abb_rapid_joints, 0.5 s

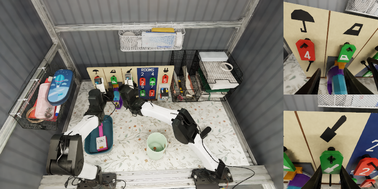R joints 52 139 120 5 52 11, 501 118 235, 99 -2 -17, -2 -100 1, 35. L joints -6 86 48 26 0 -7, 470 257 235, 97 -10 -22, -7 -99 13, 50. Camera -112 57 900, 61 -1 -79, -4 -100 -2
T_ROB_R: MoveAbsJ [51.5,138.8,119.7,4.7,52.2,10.8], vmax, fine, tool0;
T_ROB_R: g_MoveTo 35.4;
T_ROB_L: MoveAbsJ [-5.7,86.2,48.1,26.2,-0.4,-7.0], vmax, fine, tool0;
T_ROB_L: g_MoveTo 49.7;

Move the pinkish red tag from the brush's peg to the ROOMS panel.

T_ROB_R: MoveAbsJ [51.0,140.3,121.3,4.9,51.7,10.6], vmax, fine, tool0;
T_ROB_R: g_MoveTo 0.0;
T_ROB_L: MoveAbsJ [-5.7,86.1,48.1,26.2,-0.4,-7.0], vmax, fine, tool0;
T_ROB_L: g_MoveTo 50.4;
